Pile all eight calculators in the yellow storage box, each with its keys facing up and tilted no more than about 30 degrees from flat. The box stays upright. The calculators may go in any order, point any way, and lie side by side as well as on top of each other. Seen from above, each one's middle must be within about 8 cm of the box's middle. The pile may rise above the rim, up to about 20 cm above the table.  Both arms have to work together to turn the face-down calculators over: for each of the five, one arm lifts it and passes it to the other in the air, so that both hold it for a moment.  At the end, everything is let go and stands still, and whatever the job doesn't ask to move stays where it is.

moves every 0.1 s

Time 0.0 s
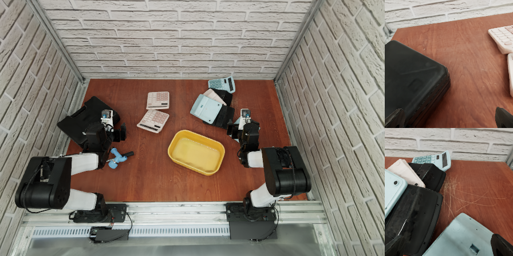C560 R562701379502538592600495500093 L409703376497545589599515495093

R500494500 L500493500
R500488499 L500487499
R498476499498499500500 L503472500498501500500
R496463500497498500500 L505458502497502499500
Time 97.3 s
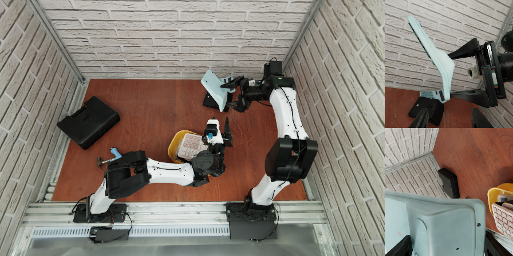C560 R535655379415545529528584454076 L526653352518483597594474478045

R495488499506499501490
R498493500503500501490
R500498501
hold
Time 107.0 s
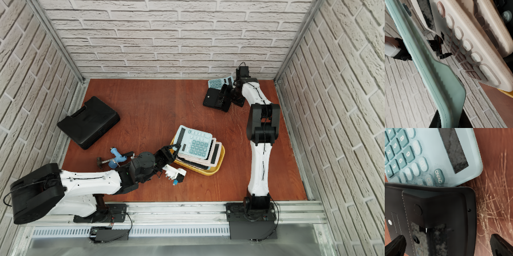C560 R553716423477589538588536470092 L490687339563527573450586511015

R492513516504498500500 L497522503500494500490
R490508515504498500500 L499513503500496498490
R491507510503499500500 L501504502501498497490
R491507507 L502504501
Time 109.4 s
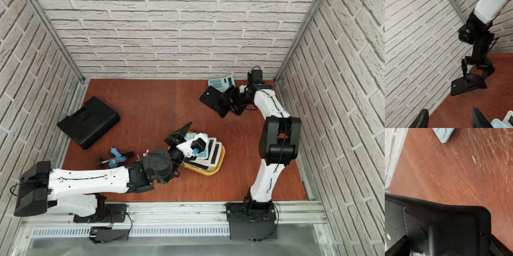C560 R542690395440571537553570452081 L505644337552501585570557457044

R460422440501510554490 L531534512472488450500
R462421441501509553490 L531539512473488451500
R469427451503506546490 L526535515478490459500
R474434459504503539490 L523530519483492466500
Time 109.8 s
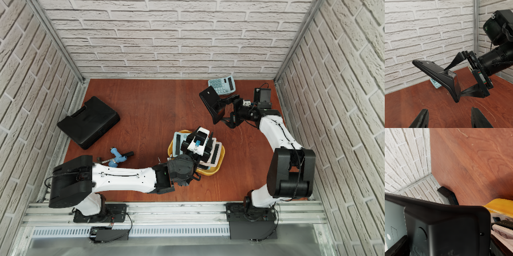C560 R533676376421542545510582443081 L514656341543501590590509457044

R481447475505500528490 L517518518489495478500
R486460484505498520490 L513511517493497488500
R491470491505497513490 L508509514496498496500
R493478492505497508490 L506510510
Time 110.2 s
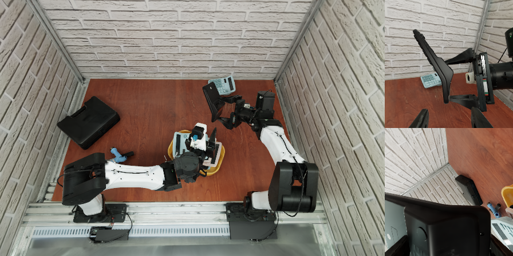C560 R531669373417528548494581442081 L516656345540498592591488460044

R494481492506497505490 L506515506498499505500
R495483491507496504490 L507517504498500507500
R495484491507496503490 L507517504499500508500
R495484490507496503490 L506517504499499508500
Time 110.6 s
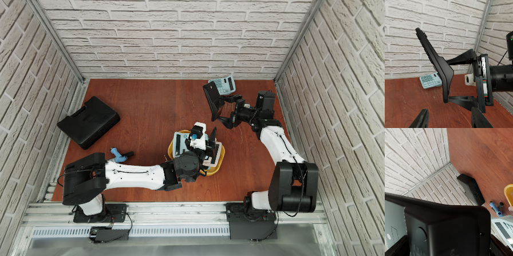C560 R530669373417527548492581442081 L516656345540498592591486460044

R495484491507496503490 L506517504499499509500
R495484491507496503490 L506518504499500509500
R495485491507496503490 L507518504499500509500
R495485491507496503490 L507517504499500509500
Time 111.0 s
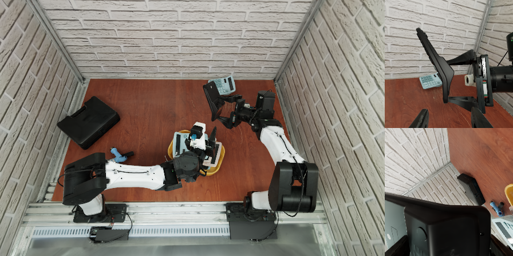C560 R530668373416526548492581442081 L516656345539497592591485461044

R495485490507496502490 L507518504499500509500
R495485490507496502490 L507518504499500509500
R495485491507496502490 L507518504498500509500
R495485491506496502490 L507518504498500510500
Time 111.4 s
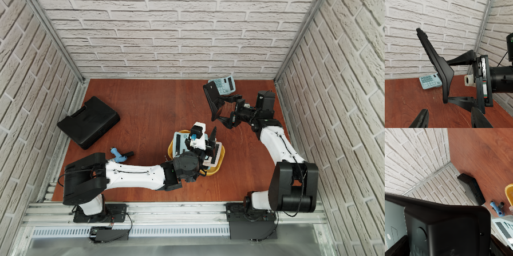C560 R530668373416526548492581442081 L516656345539497592591485461044

R495485490506496502490 L506518504499500510500
R495485490507496502490 L506518504499500510500
R495485491507496502490 L506518504499500510500
R495485491506496502490 L506518504498500510500
R495485491507496502490 L507518504498500510500
R495485491507496502490 L506519504499500510500
R495485491506496502490 L506519504499500510500
R495485490507496502490 L506519504499500510500
R495485491507496502490 L506519504499500510500
R495485491507496502490 L506519504499500510500
R495485491507496502490 L506519504498500510500
R495485491507496502490 L506519504498500510500
R495485490507496502490 L506519504499500510500
R496487492506497502490 L507519504499500511500
R497491495504498502490 L506519504499500510500
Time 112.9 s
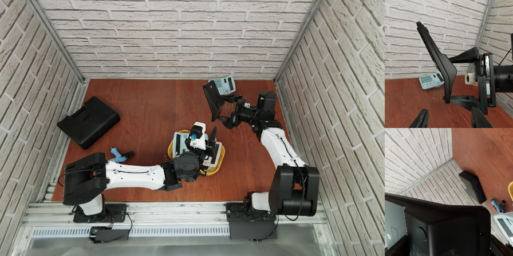C560 R530666371415523548492583445081 L516656345539497592591485461044

R498495497502498501490 L506519504498500510500
R498497497 L506519504498500510500
R498497497 L506519504499500510500
R498498497 L508519507498500510500
R498498498 L509518511497500509500
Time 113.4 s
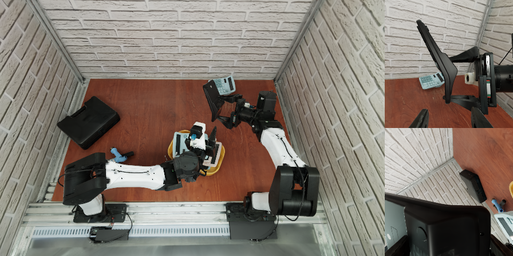C560 R530665371415523547492583445081 L516656346539497592591484461044

R498498498 L512518519496500508500
R499498498 L515519525495500507500
R499498498 L518521529495501508500
R499498498 L520524529495502510500
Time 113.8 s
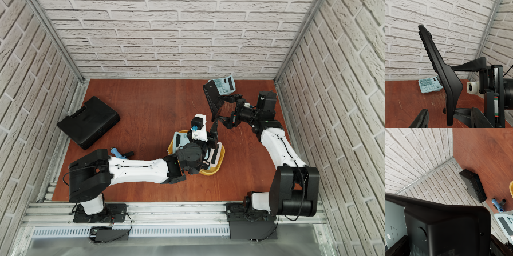C560 R529665371415523547492583445081 L517654353537497593591480463044

R499498498 L520525526496502511500
R499498498 L519526523496503511500
R499498498 L517526518496503511500
R499498499 L514526514496503512500
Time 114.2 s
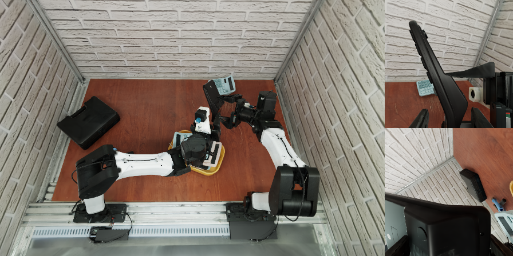C560 R529665371414522547492584446081 L520654359537497593591479463044

L512524509497502511500
L510524505497502511500
L510524504497502511460
L509524504497502511460
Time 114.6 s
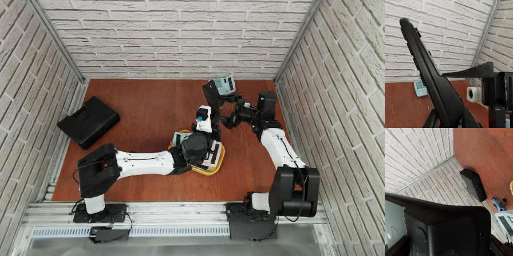C560 R529665371414522547492584446081 L522654360539497592590479461024

L507524505497501511477
L506524505497500511477
L506524505497500511477
L506524505497500511490
L506524505497500511490
L506524505497500511490
L506524505497500511490
L505523504497500510490
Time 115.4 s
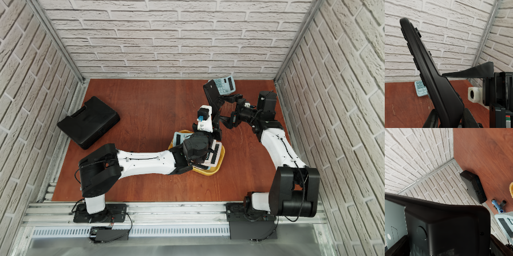C560 R530665371415523548492584446081 L522655360538498592590480462024

R498499498 L504522503497501510490
R498498497501498501514 L503521502497501509490
R498498497501498501513 L503521502497501509490
R503498493501498501510 L503521502497501509490
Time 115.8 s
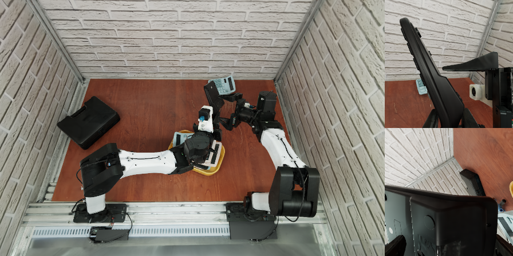C560 R529665370414522547492584446092 L523657361538500593591482463024

R509500492 L502515501498501507490
R522498494501501498500 L500512498500502510490
R532498496502502496500 L498511497503503513490
R543501516505503490500 L491511494508505524490
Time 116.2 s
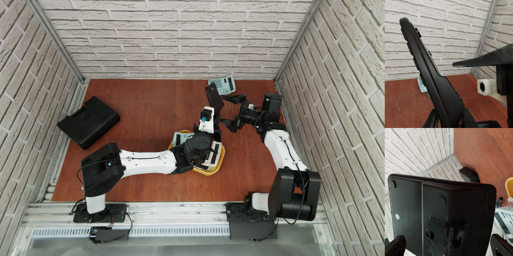C560 R535664369414521546494586450092 L523660361539503592592490461024

R545503532508502484500 L485508491513508531490
R545516553510501478500 L479499487519510539490
R546533564509501474500 L476482484525513540490
R545549568509502471500 L475470482529515541490
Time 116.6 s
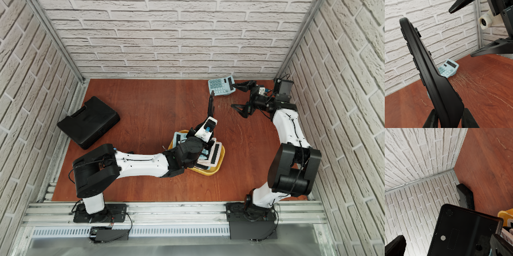C560 R547663387418528550511593465092 L517669358546512588582534453024

R547557569510503469500 L476468482530516542490
R548564566510504469460 L476473482530516543490
R549568565511504470460 L477479481530516545490
R549573563510505471477 L476486481530516547490
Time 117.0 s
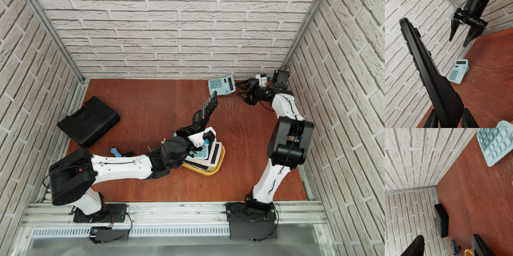C560 R557679408426540554534592479052 L510664353554513583549576456024

R548575562511505471500 L477490481529516549490
R546575560511505473500 L476492481529516549490
R544573559511505474500 L476493481528516549490
R536564551509505478500 L474496481528516550490
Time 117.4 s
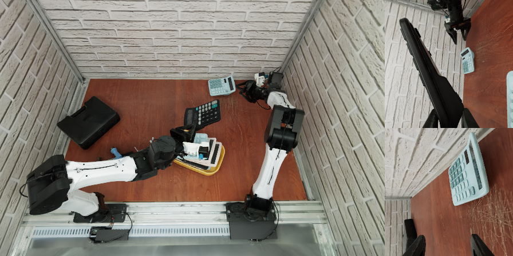C560 R565699426435547559553584491050 L504663348559521578499597475024

R528556544506506482500 L474498481528516550490
R519541530503506487500 L473502481527516549490
R514529522501506491500 L474506482526515547490
R509522513499505494500 L478511486521512539490
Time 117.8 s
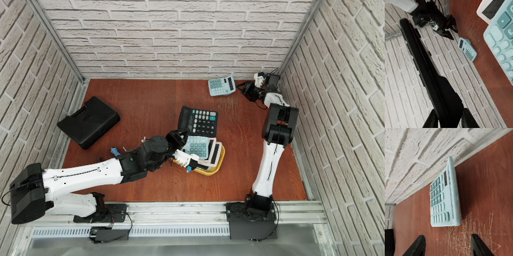C560 R569708434441549564561579496050 L498665343558531575452588501024

R508519509497504495500 L482515489517510531490
R509520505496504496500 L488515492512507519490
R510522503495505497500 L492511493508504510490
R510524501494505497500 L496500495506502502490
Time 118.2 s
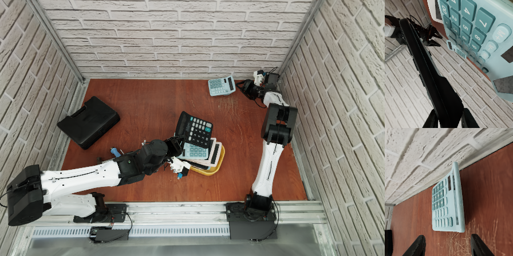C560 R568706436441548565562578499050 L494673341555539574432573512024

R510524501494505497500 L498491497505501498490
R510525501494505497500 L499487499504501496490
R510525501494505497500 L499486499504500495490
R510524501494505497500 L500486498503500494490
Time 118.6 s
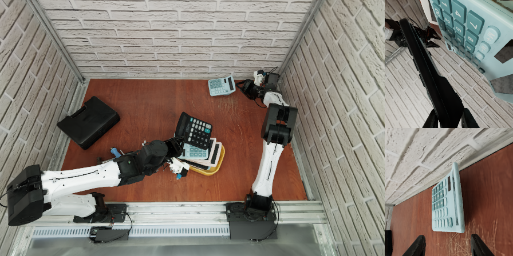C560 R568706436441548565563578499050 L494674341555539574431571513024

R510525501493505498500 L500486497503500494490
R510525501493505498500 L500486498503500494490
R509524501493505498500 L500486498503500494490
R509524501494505498500 L500486498503500494490
R510524501494505498500 L500486498503500494490
R510524501494505498500 L500486498503500494490
R509524500493505498500 L499487499503500494490
R509525500493505498500 L500488499503500495490
R509525500493505498500 L500492499502500497490
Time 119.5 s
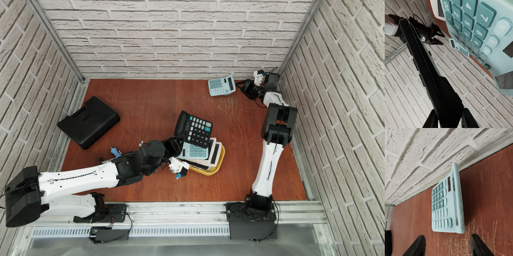C560 R569706436441548565563578499050 L494671341556536575434574514024

R509525500493505498500 L501496499
R510525500493505498500 L500497499
R509525500493505498500 L500498499
R508522500494504498500 L500498499
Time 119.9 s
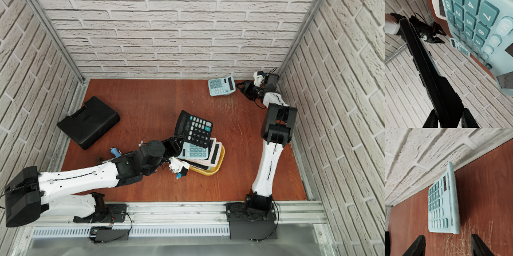C560 R569709436442549565563578497050 L494671341556535575434574515024

R508517500495504498500 L500497499
R507515500495503499500 L500497499
R507515500495503499500 L500498499
R507514500495503499500 L500498499
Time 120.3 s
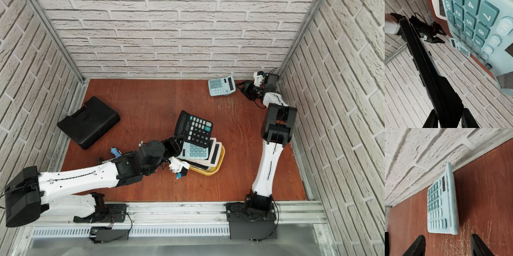C560 R569709436443549565563577497050 L494671341556535575434574515024

R507515499495503499500 L500497499
R507516499495503499500 L500497499
R506516499495503499500 L500497499
R506516499495503499500 L500497499
R506516499495503499500 L500497499
R506516499495503499500 L500498499
R506516499495503499500
R506514498495503499500
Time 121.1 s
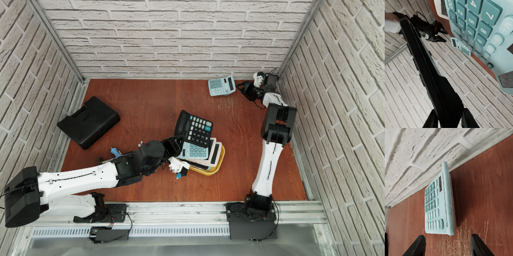C560 R570711436444551565564577495050 L494671341556535575435574515024

R505510498496502499500
R504503499
R503500500
R503500501
